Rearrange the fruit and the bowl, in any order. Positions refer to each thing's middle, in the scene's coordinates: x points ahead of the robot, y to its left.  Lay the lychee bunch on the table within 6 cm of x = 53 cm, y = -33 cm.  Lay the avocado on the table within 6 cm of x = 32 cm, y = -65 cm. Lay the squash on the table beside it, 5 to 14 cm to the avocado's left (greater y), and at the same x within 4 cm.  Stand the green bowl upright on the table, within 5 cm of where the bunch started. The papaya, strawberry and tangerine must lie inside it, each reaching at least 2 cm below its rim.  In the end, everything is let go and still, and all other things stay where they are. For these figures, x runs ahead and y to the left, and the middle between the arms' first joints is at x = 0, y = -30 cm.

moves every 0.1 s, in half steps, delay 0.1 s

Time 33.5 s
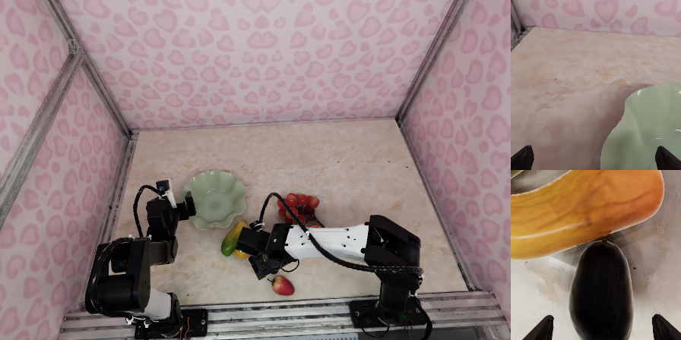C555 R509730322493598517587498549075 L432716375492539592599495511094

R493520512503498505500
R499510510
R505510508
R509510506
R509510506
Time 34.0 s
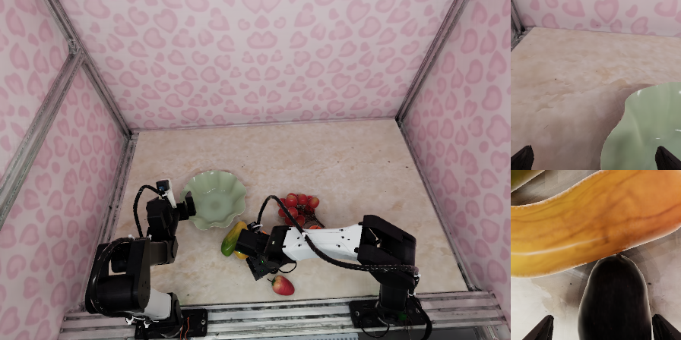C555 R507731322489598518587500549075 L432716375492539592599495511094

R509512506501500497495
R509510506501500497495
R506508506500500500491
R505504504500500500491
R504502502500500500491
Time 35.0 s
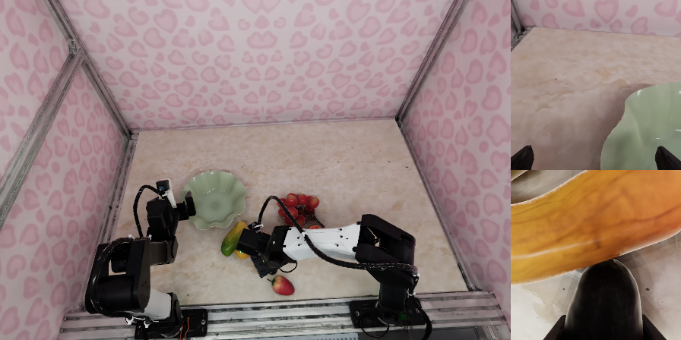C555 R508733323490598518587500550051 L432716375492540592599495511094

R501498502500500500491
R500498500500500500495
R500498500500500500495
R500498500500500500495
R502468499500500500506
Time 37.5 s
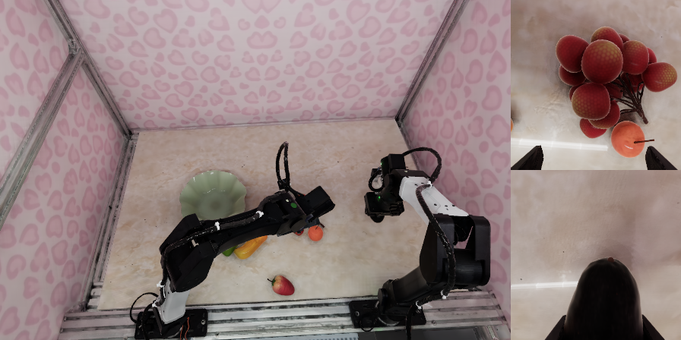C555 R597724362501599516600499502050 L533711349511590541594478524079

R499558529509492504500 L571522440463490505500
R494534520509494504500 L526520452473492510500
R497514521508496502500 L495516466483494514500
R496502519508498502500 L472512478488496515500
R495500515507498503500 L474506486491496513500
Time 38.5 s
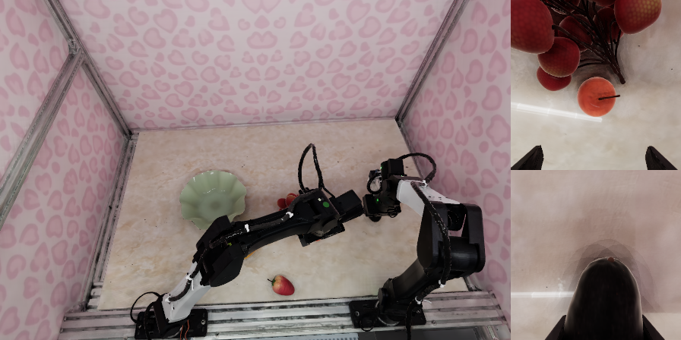C555 R598732367499598521600500505050 L546713340509596525593483531079

L497502502
L498502501
hold
hold
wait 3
R502498499500500500524 L507530515
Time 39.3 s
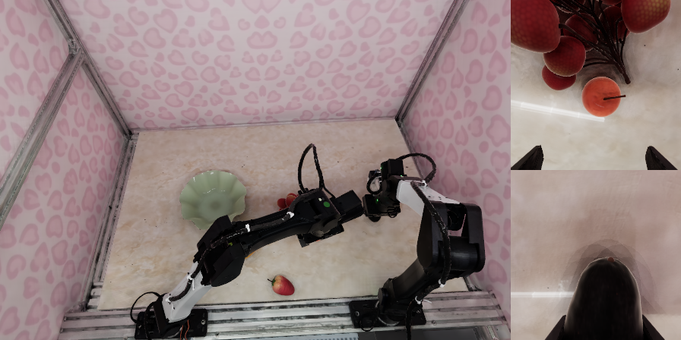C555 R598732367498598521600500505050 L545713340508597524594485532079

R502496499499500498524 L516562528
R501470494500496500515 L518592536
R500442488500494500500 L515610535
R492408495508472502500 L512592526
R487378509520454506500 L515566519501506497500
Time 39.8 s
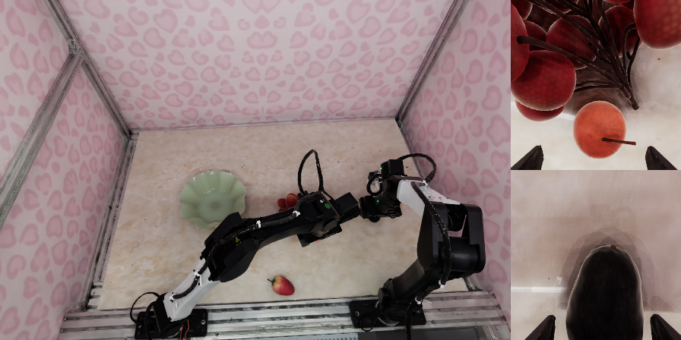C555 R597731365498598518600501508073 L546727345505597524593486534079

R476372525528438506500 L515532512501506494500
R468384528526432507500 L513512506501506494500
R463408524519440507500 L507508500
R465422520513452506500 L502508496
R475446509509468504495 L500508496
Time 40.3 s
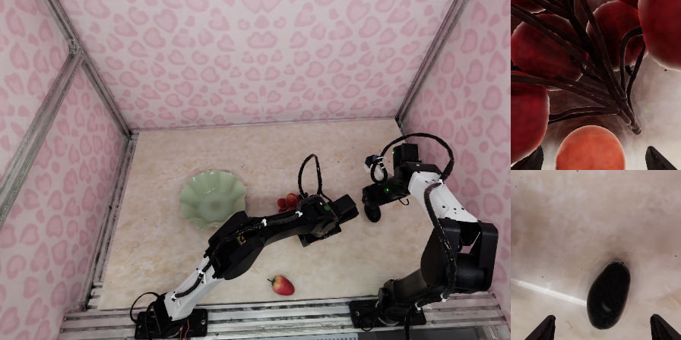C555 R593711371485594530591501542073 L548732347508596525593483534079

R483464504505480504495 L497508495
R489480498502490503491 L500506496
R491480501502494503491
R493480504504496502491
R493480504504498502491
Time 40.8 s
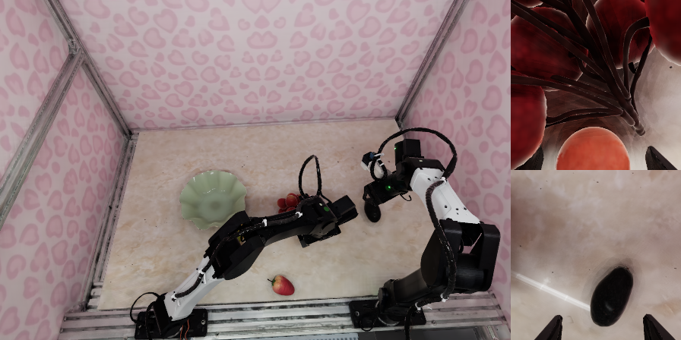C555 R592709370482594529587501549060 L548733347508597524593484532079

R494482506506498501491
R498486504503500501491
R498490501503500501491
R501492502502500499491
R500496500502500499494
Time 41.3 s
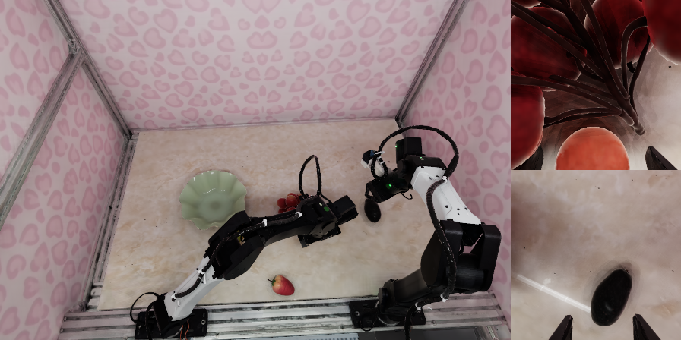C555 R591707371481594530587502549044 L548733347508597524593484532079

R500496500
R501496502
hold
hold
L500500500500500500495
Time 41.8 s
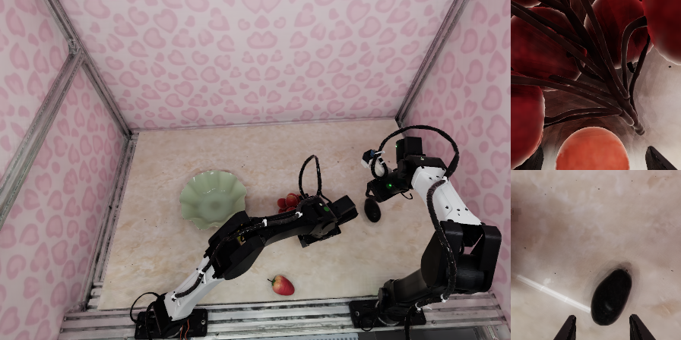C555 R591706371481593530587501549040 L548733347508597524593484532079

L500502500500500500495
L500502500500500500491
L500502500500500500491
L500502500500500500491
L500502500500500500491
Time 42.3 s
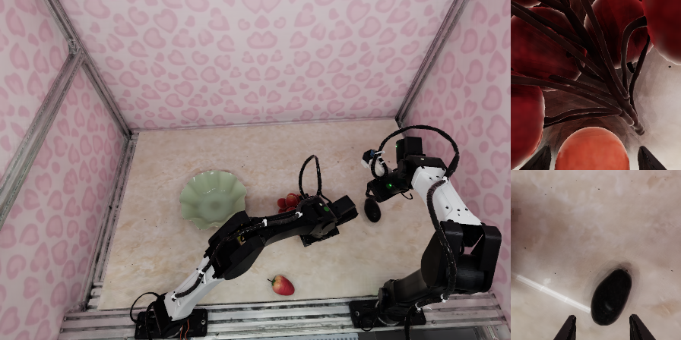C555 R591706371481593530587501549040 L548733347508597524593484532064

L498502501500500500491
L500502500500500500491
L500500500500500500491
L500500500500500500491
L500500500500500500491
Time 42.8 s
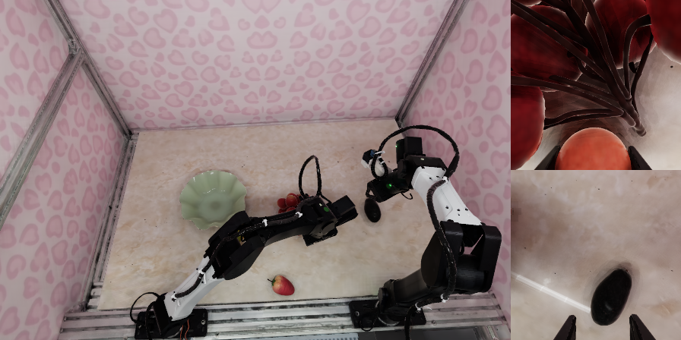C555 R591706371481593530587501549040 L548734346508597524593484532049

L500500500500500500491
L500500500500500500491
L500500500500500500491
L500500500500500500495
L500468500500500500495
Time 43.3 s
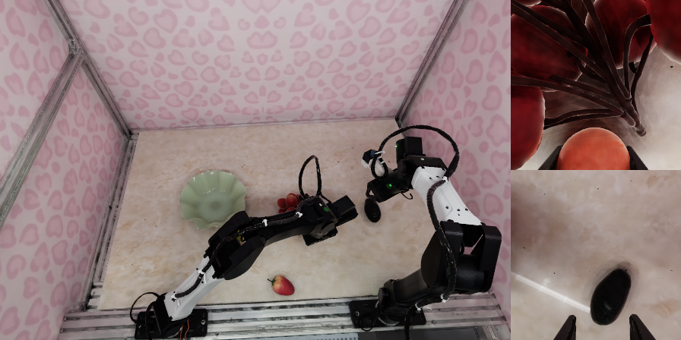C555 R592706371482594530587501549040 L548734346508597524593484532046

L500436500500500500495
L498388501500500500506
L498350504
L461344506
L421356506
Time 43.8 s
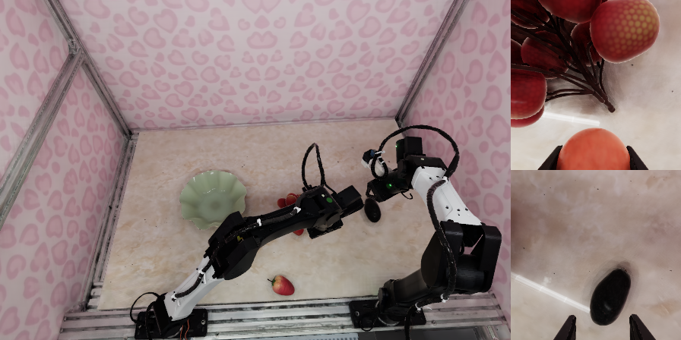C555 R592706371482593530587501549040 L551719348511596526593481532046

L364406511496500509500
L339430523499500506500
L332458527
L353472537506504494500
L368486542508506490500
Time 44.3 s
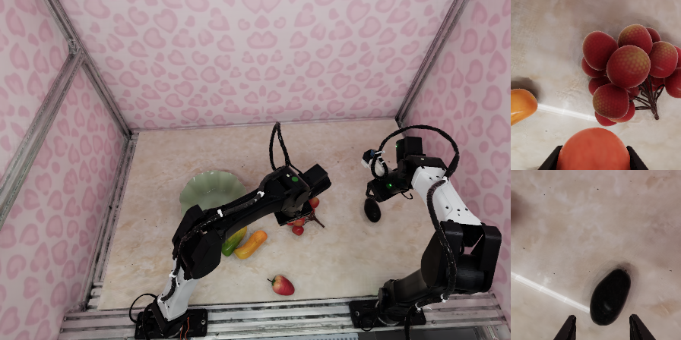C555 R592706371482593531587501549040 L522707351503598521593489536046

L373494543508508490500
L373494546510510489500
L373490546510510489500
R470508483500490500500 L373492546511512491500
R440514469500478500500 L373496543511512491500
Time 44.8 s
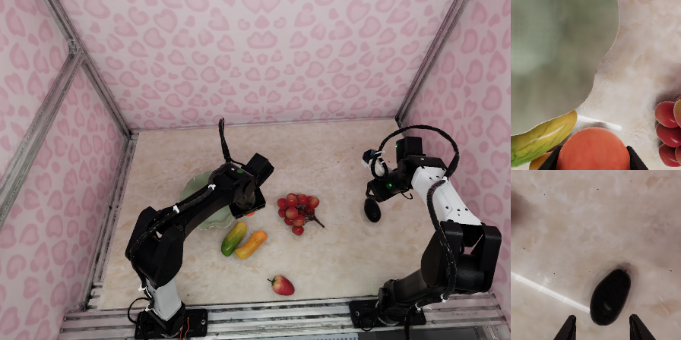C555 R591706371482593531587501550040 L491711358504598520592489538046

R403528448498464501500 L383522539512514492500
R385542431496456500500 L392544539510514494500
R379550426493448500500 L434566530511516495500
R380548427496444500500 L472574530513514494500
R400542440496456500500 L503566527515514493500
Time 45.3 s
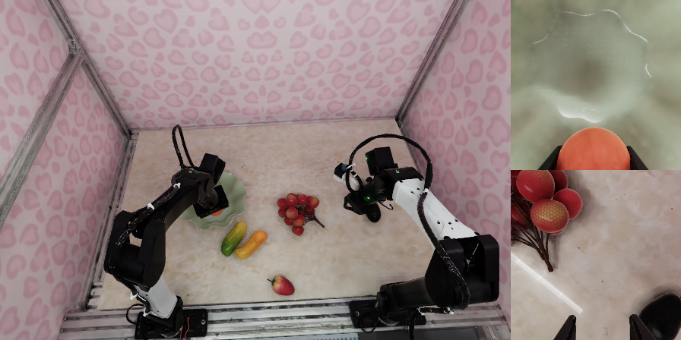C555 R570709362474593525569500572040 L465722363505598519592488538046

R417538449497470502500 L513556527513510494500
R453528468497486502500 L513528527513506494500
R481522481 L510504527512504497500
R501518490 L510494522509502496500
R505518490494504499500 L507494515508502497500
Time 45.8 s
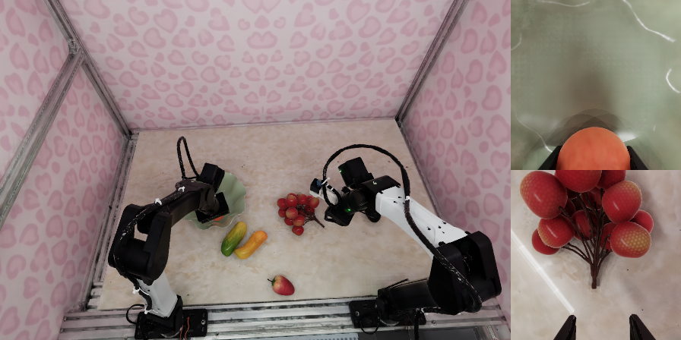C555 R556712355469593521554499584040 L466731364508597522593485533046

R507518488494504499500 L505494511506502498500
R507520486493504500500 L505496508
R507516488494504499500 L504496507
R504508495 L502496503
R502502499
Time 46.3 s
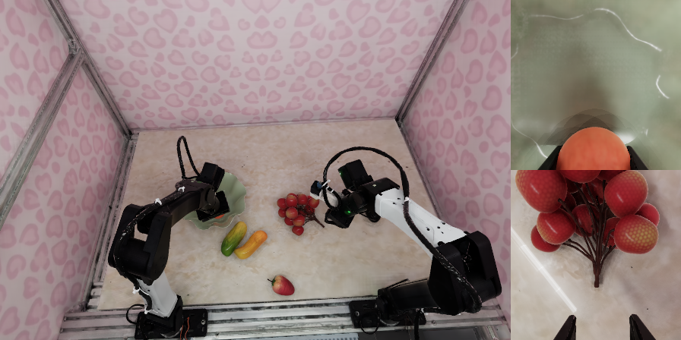C555 R557714354469593519555501584040 L466731365509597524593483533046

hold
hold
R488530503 L500496500500500500514
R475560509 L500496500500500500513
R468584516 L498460494500500500508
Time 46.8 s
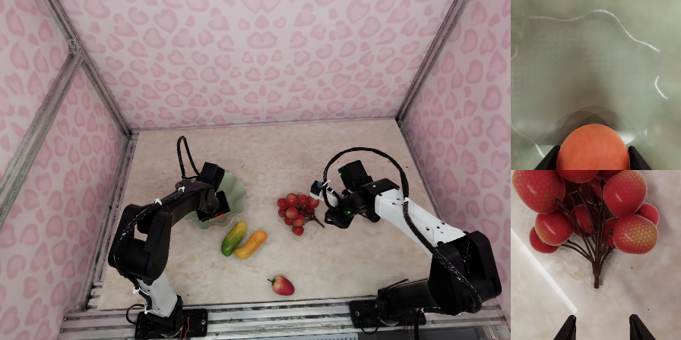C555 R556716354469593520556501583040 L466731366509597524593483532055

R462596522499502498500 L495424489
R468578528 L472384478504494481500
R473556529506502501500 L448354471508486461500
R483530525507502503500 L404376454508478442500
R487516518 L384410441505478430500
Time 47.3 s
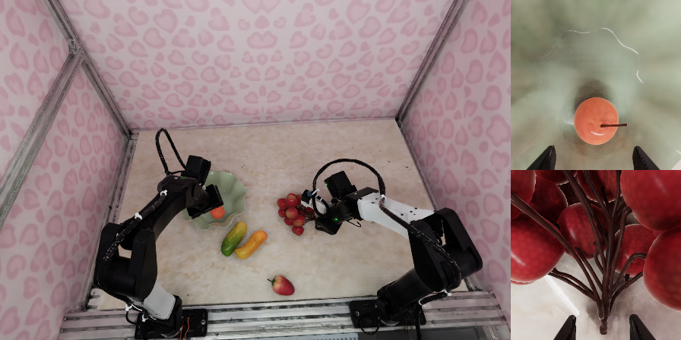C555 R551731356470593519556501583040 L457712363520593531587469539059

R493512507 L386456433503484422500
R494512502 L401486430504490417500
R496514498 L448518448507502436491
R498514497 L486540466508512457491
R500514496496498498491 L523534483507518474492
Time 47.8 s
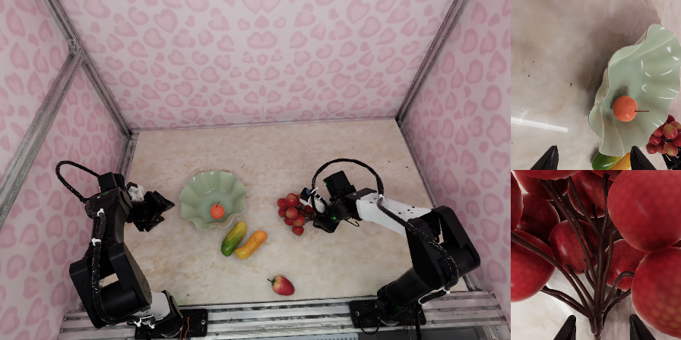C555 R550732358469593521557501582040 L432710353546580539560440552051

R499510498498500497491 L522512498508514483500
R499504498499500498482 L512494507510508489500
R500502500500500500482 L507492507507504493500
R501500502500500500483 L505494504505502492500
R501500502500500500488 L507496503503500493500
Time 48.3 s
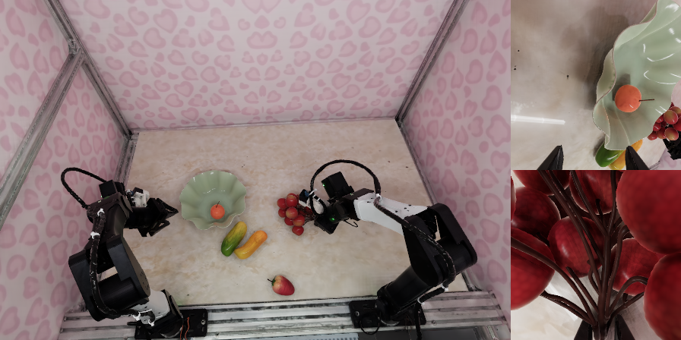C555 R550733357470593520556501583013 L434712352552576538561436547048

R500500500500500500490 L506496501501500494500
R500500500500500500491 L503498501
R500500500500500500492
R500500500500500500495
R500500500500500500495
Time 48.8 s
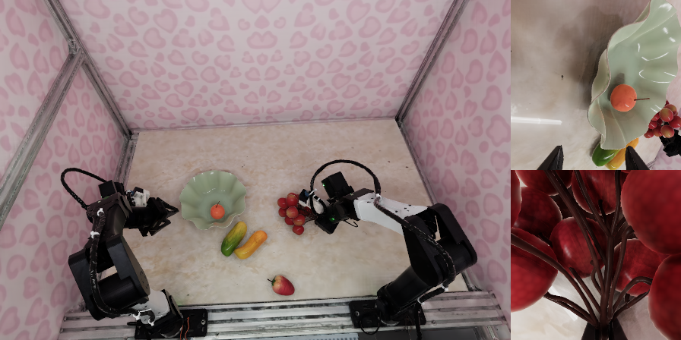C555 R550733357470593520556501583008 L435712353554575539559434546048

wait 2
R496470509
R492438517500504500493
R470428564500512500493
R447428610503520501493
R430454640501526502493
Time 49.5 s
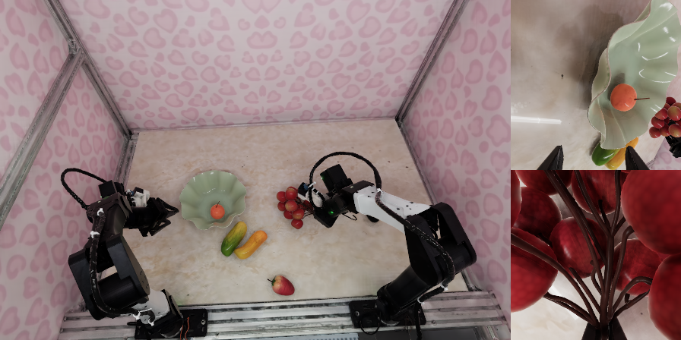C555 R547726363471593521559501581007 L435712353554575539559434546048

R429482641497528499493
R432496639494530499493
R430496640497530499493
R438510623500528500493
R449526602500526500493
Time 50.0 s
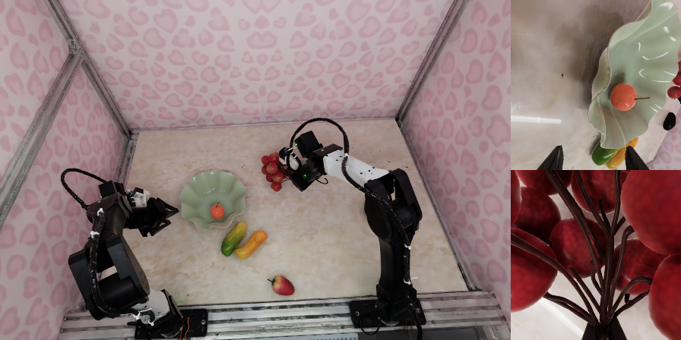C555 R532725395474593526571500570007 L435712352554575538559434546048

R472542553496518498493
R487546525497512499493
R496524505500508500493
R496504505
R497504502
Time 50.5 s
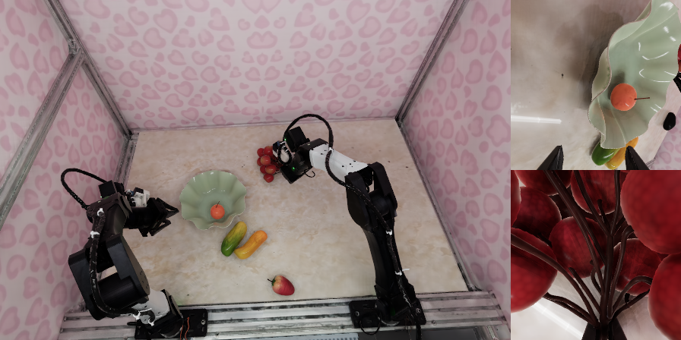C555 R528733404477594526577501564007 L435712352554575538559434546048

hold
hold
hold
R500500500502500499531 L516522514500502500500
R500498500500500500531 L531544526
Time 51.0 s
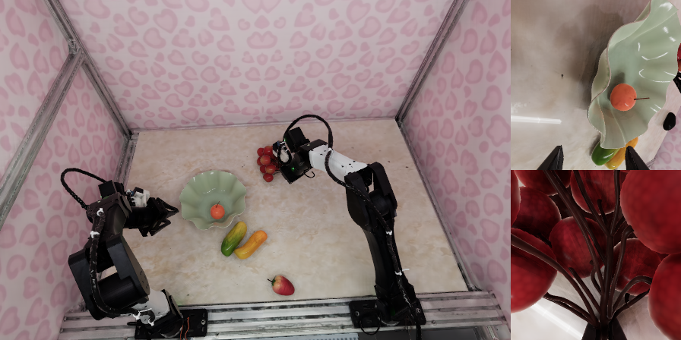C555 R527733404477593527578501563014 L435712353554575539559434546048

R512466485500496500523 L542564535500504500500
R522434474500492500500 L548578534
R555410441500472500500 L537568531
R582380421505454504500 L526552529
R606378402507442507500 L511532521
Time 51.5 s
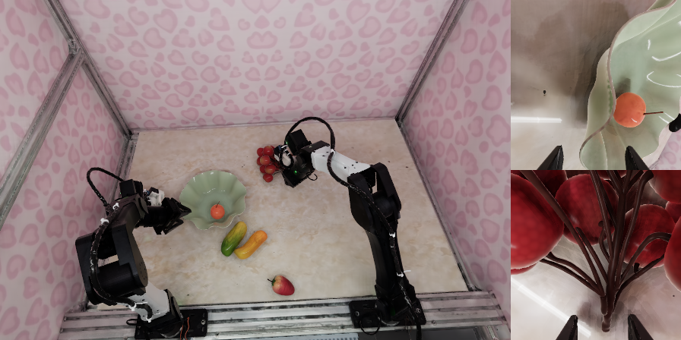C555 R533729395478595522572501569037 L443722358556575536560433544048

R616390399508436509500 L503522512
R615416391505432508500 L500516504
R607434382503428508500 L502518499
R604440377503424508515 L504518495
R601440376501422509515 L505518492
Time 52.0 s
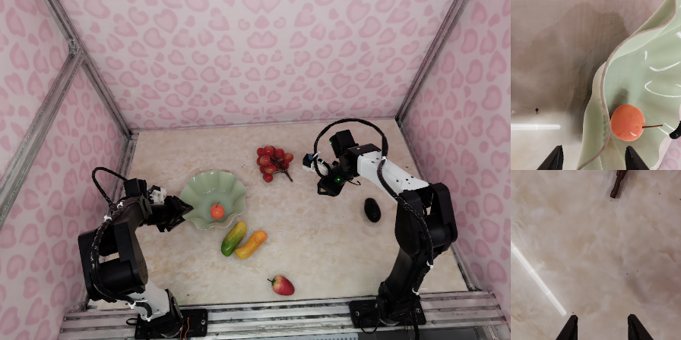C555 R556715378470594516549501587040 L443723361555574539560433544048

R586444386501434509523 L506516494496500500491
R570450394498444508515 L503512498497500499491
R535466418496460509508 L501506502500500500482
R511476443496472509500 L501502502500500500482
R495484463496482509500 L502500499500500500482
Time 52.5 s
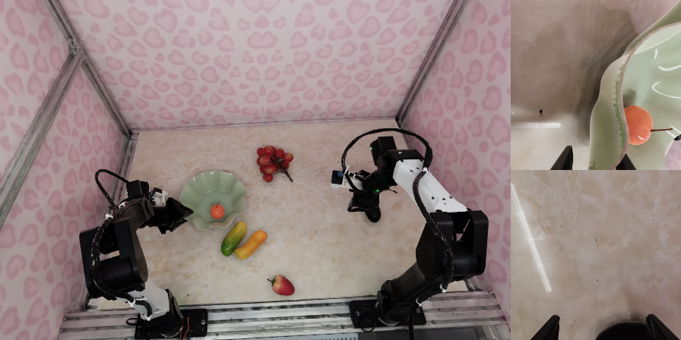C555 R573708364466594509522499598066 L444725360555575538560434545028

R492486472495488508500 L502500499500502500484
R492484477495494508500 L502500499500502500487
R493484478496496509500 L502500499500502500491
R494484483497498507500 L501500497500500500492
R497486488 L501500497500500500495
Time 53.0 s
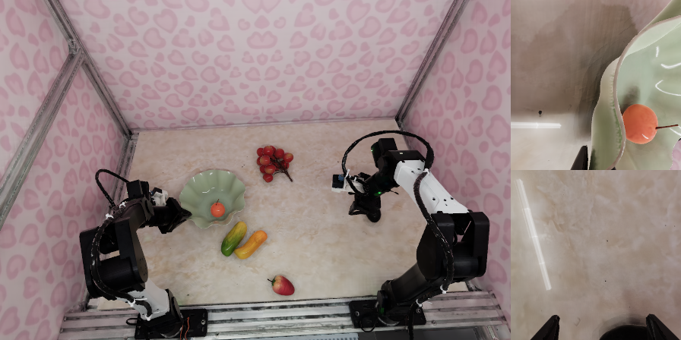C555 R572707361463593505515500599066 L444725360555575538560434545010

R498494494 L501500497500500500495
hold
hold
R502500503
R502500503
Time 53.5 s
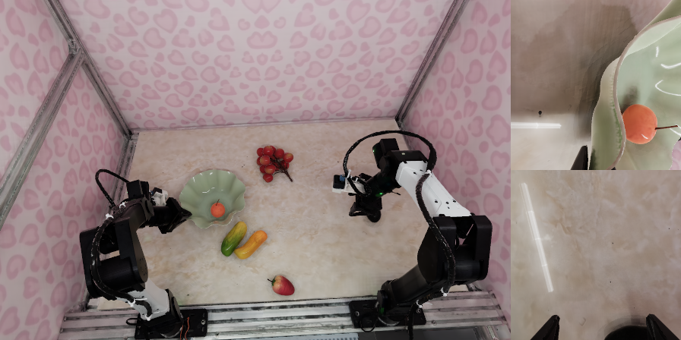C555 R572706359462592505515501599066 L444725360555575538560434545010

hold
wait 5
L501468497
L501438497
L508396502500504500492
L517364515504508500492
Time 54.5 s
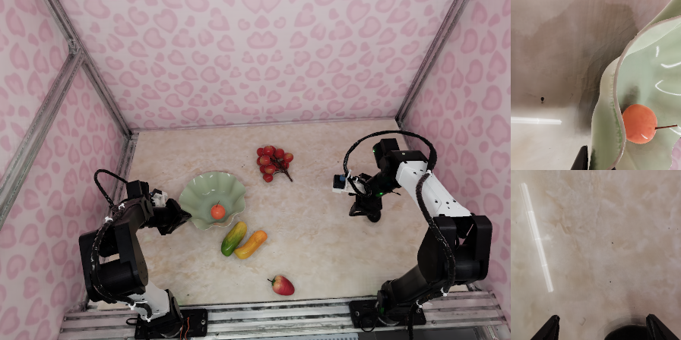C555 R572706359462592505515501599066 L444723358554576535560435547010

L555368519509520499492
L592392510505532497492
L623442499500534496492
L630472500500532496492
L630490510502526496492
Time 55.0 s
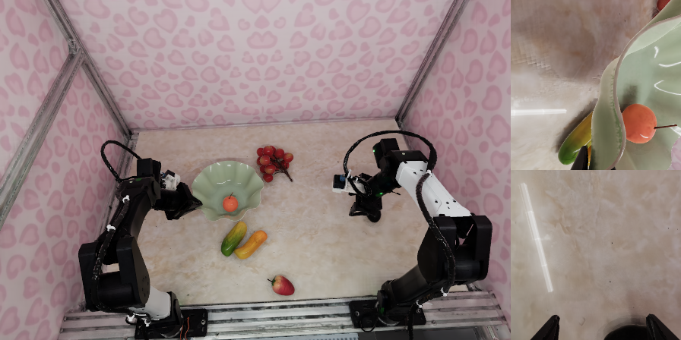C555 R572706359462592505515501599066 L459705358559577526568436535010

L627494521506522494492
L628500532508520495492
L629502538510520494492
L633498545513520494492
L637490550516520492492
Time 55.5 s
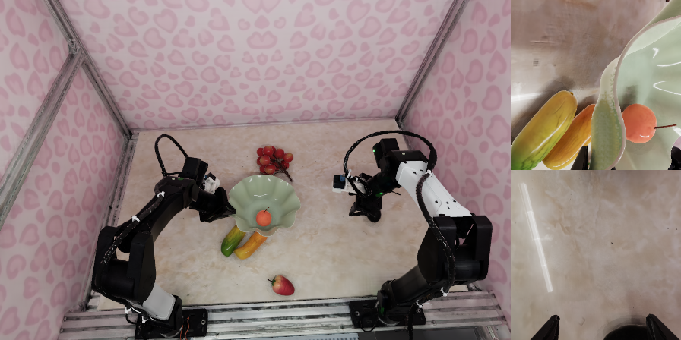C555 R572706360462592505515501599066 L485710354562578508575438523010

L636498553518512491492
L634510550515506490492
L606536546515500490492
L581550548514496489492
L551544550516492488492
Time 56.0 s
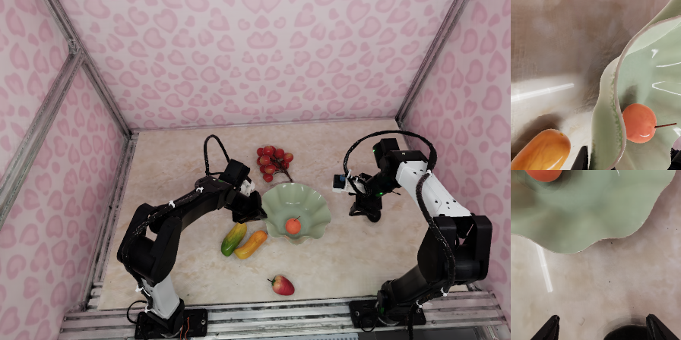C555 R572706360462592505515501599066 L508719354562579500578439514010

L531542544514492489492
L523518540514494489492
L515512531510496494492
L511508524507496496492
L507506519505496497492
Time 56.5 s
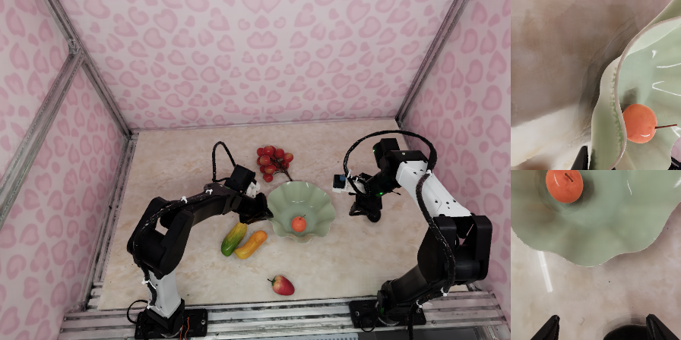C555 R572706360462592505515501599066 L512725358565576506575435512010

L506504517
L508504516
L507504515
L505502511
L502500506
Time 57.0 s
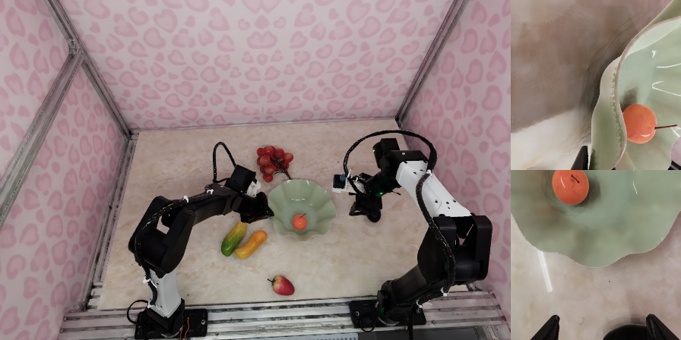C555 R572706360462592505515501599066 L513725360566575508574434512010

hold
hold
hold
R465504494500488500500 L498498501498500501534
R431508485500478500500 L498498501498500501534
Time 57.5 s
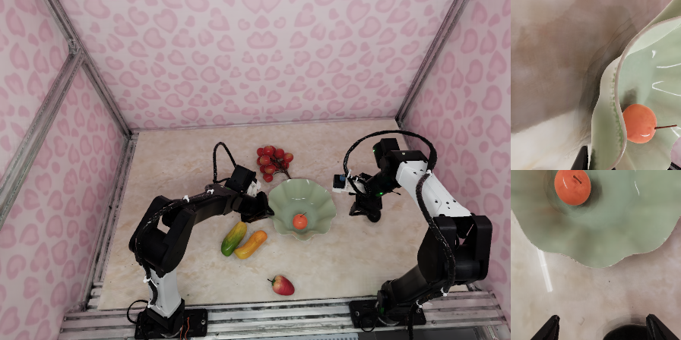C555 R572706360462592505515501599066 L513725360566575508574434512014

R385514476500462500500 L470472498500502504525
R356518469498454501500 L446440497506506506500
R346522468498450501500 L397420506516516521500
R346520471498452501500 L361404513525528536500
R347518472501452502500 L338414514530536547500
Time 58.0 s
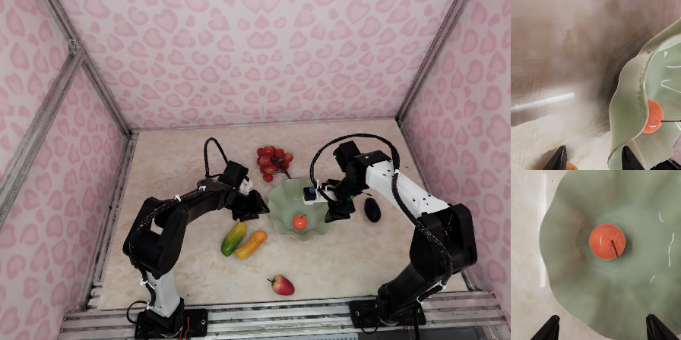C555 R548708354462592493485501599066 L503721361560580507579440513042

R346520471500450500500 L323438502526542555500
R349520468500448500500 L317460489523546561500
R354520468500444500500 L319464488520548565500
R379518466499454498500 L343462489520544554531
R402516465496466498500 L367458493517538541531
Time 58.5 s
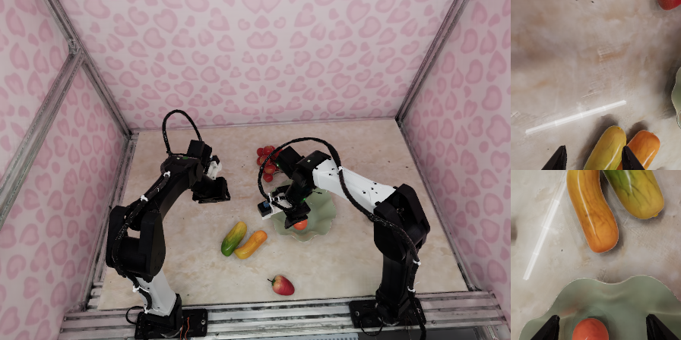C555 R512712350466592481448498586066 L467711368531594513595471488057

R448512471495480496500 L415464490512528526517
R480508477495490496500 L456472488508522516500
R503506482495496496500 L487476487505516508500
R505506485495498496500 L498476489507512503500
R503506486 L500476493506510501500
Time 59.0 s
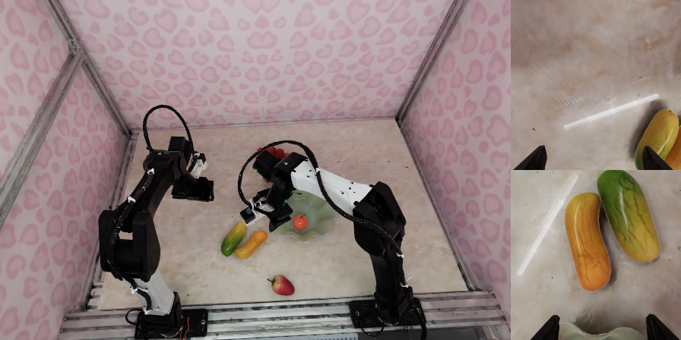C555 R505713348468592479442499582066 L456710367522597512596481479073

R503506486 L501474494507508500500
R501504487 L501478497507506500500
R501504490 L502484499504504500500
R501504490 L500494500
R500504493
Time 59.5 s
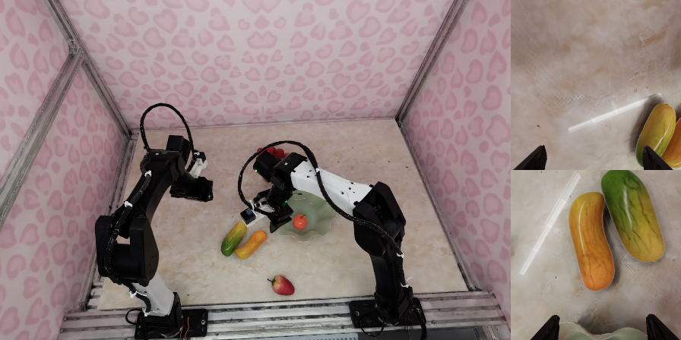C555 R506713347469592478442500582066 L456707366522596515595482475073

R500504496 L502504499
R501504497
R501504497
R501504497
R501504497
R501504497
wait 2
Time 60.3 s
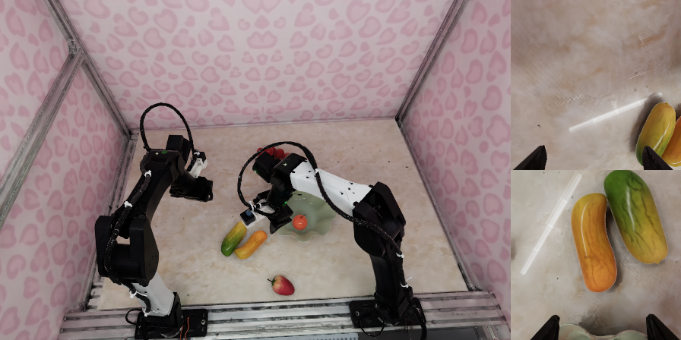C555 R506713346470592477442501581066 L456707366522596515595482474073

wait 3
R488530489
R477560479
R467584474
R457590480502500503500
R456570495504502507500
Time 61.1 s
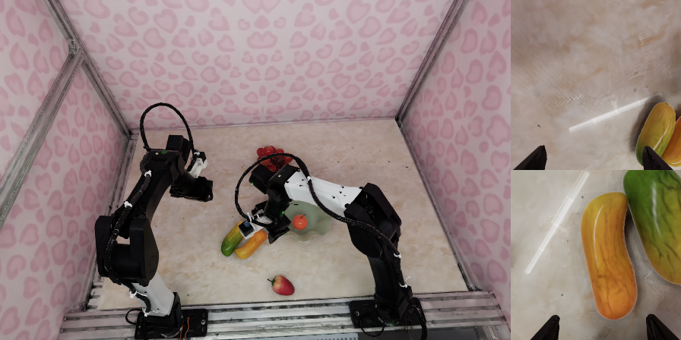C555 R504724341473593474440505580066 L456707366522596515595482474073

R460552504508504509500
R472524511508506509500
R480506513507506507500
R485496514504504507500
R491496513503504505500
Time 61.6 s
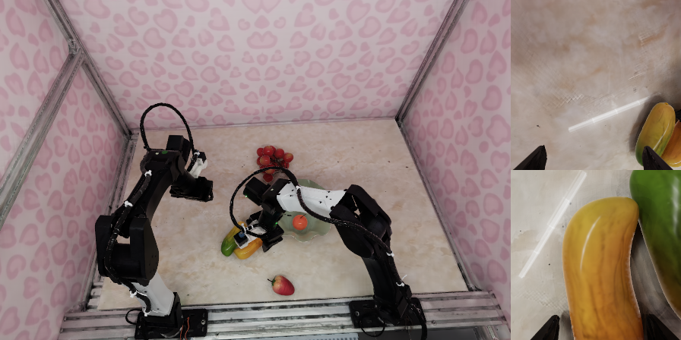C555 R500733339471592475440503580066 L456707366522596514595482474073

R494496509
R494496509
R497498507501504502495
R498500504500502500495
R499500503500502500491
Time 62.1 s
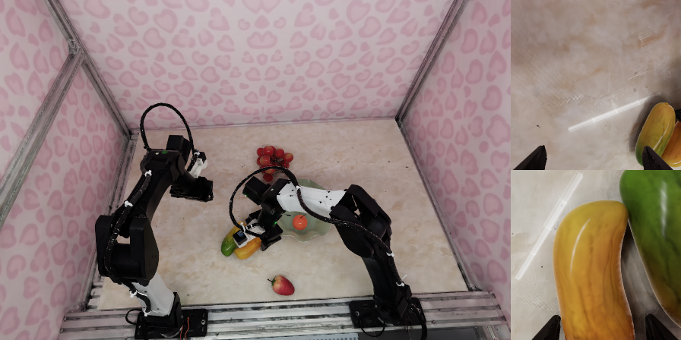C555 R499733340470592476440501580063 L456707366522596514595482474073

R499500503500500500491
R499500503500500500491
R499500503500500500491
R499500503500500500491
R499500503500500500491
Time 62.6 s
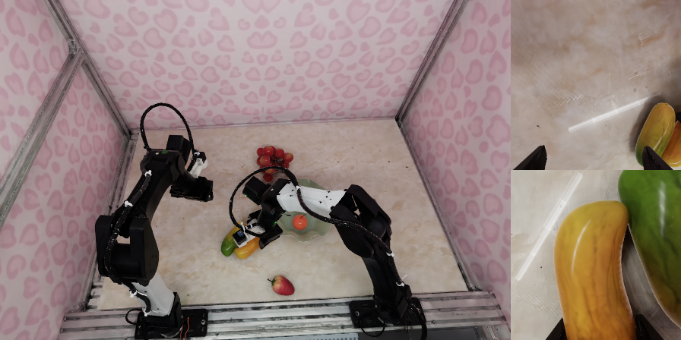C555 R499733340470592476441501581045 L456707366522596514595482474073

R499500503500500500491
R499498503500500500491
R499498503500500500491
R498496501500500500495
R498496501501500502495
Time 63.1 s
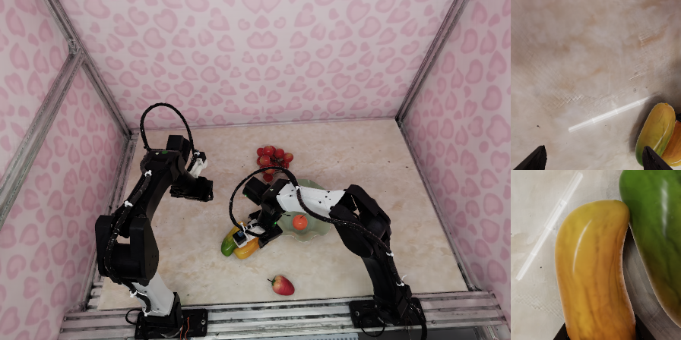C555 R499733340470592476441502581040 L456707366522596514595482474073

R498496501501500502495
R498496501501500502506
R498466501
R498434501
R509390504501512502500
